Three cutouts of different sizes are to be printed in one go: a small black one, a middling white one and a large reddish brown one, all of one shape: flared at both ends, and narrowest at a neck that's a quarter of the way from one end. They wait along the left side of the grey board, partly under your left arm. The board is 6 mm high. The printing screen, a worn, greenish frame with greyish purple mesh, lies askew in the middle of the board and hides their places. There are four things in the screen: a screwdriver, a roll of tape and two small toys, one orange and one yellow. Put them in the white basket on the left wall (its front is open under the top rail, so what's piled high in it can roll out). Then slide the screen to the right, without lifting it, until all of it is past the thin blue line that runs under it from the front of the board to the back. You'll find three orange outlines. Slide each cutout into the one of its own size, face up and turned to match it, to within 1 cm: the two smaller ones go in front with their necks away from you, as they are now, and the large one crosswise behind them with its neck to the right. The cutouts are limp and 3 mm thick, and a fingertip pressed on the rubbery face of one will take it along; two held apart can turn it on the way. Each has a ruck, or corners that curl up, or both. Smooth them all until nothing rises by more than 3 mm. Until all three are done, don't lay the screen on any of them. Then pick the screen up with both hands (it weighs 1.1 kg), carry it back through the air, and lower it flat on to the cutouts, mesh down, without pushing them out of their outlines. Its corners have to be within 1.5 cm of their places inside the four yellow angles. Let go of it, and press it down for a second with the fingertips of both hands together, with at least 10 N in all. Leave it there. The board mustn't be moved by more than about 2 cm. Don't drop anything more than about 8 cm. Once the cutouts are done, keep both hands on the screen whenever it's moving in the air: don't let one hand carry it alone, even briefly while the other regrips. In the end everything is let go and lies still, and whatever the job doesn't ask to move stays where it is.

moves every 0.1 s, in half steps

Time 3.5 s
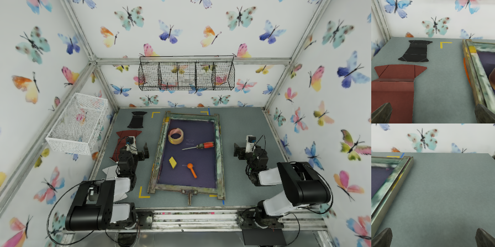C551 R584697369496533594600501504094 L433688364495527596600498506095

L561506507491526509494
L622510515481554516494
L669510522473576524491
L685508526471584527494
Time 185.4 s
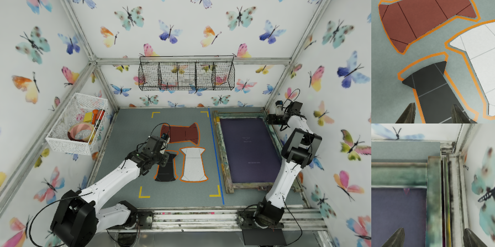C551 R644699419498575567600501502067 L472687345521579558593503463043

L452518421525408484505
L448524418530402479500
L459546413530414479500
L470562408532426483500
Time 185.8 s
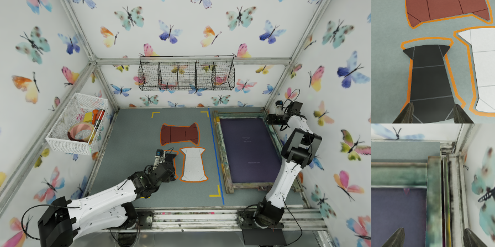C551 R644699419498575567600501502067 L472693328507571570600496494046

L487562425521452492500
L497548446513474499500
L485546478507488506500
L477550489503498512500
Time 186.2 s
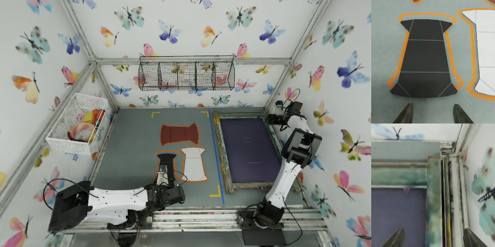C551 R644699419498575567600501502067 L475703318501570572600496502046

L475538499503500512500
L481522502502500510500
L488504503504500505500
L488502503505500506500
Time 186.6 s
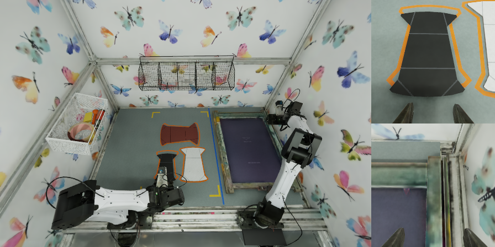C551 R644699419498575567600501502067 L474706318501570572600497502046

L484502503504500509500
L481504502504500509500
L481504502504500509500
L487502501503500507500
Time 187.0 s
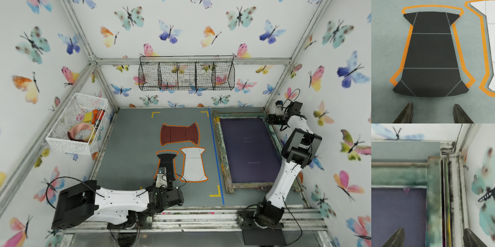C551 R644699419498575567600501502067 L473706318499569572600499502046

L492498502
L496498502
hold
hold
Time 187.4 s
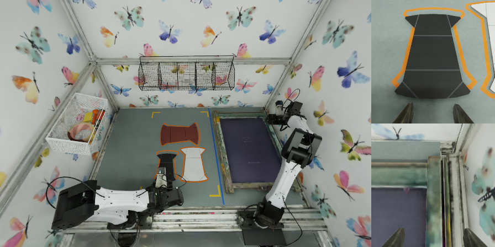C551 R644699419498575567600501502067 L472706318499568573600500502046

hold
L500516496
L500534491
L498546492
